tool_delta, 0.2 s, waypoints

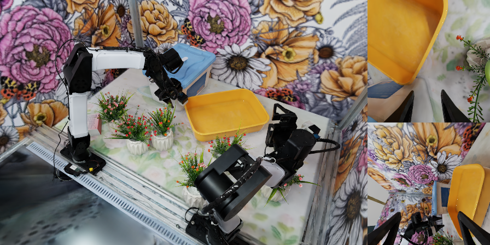R 306 565 557, -1 -1 100, 8 100 1, 94. L -36 680 762, 37 93 4, -71 31 -64, 47. Camera 810, 0 73 69, 100 0 0

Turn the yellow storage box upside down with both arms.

R494475510510490506501 L542497516478512536499
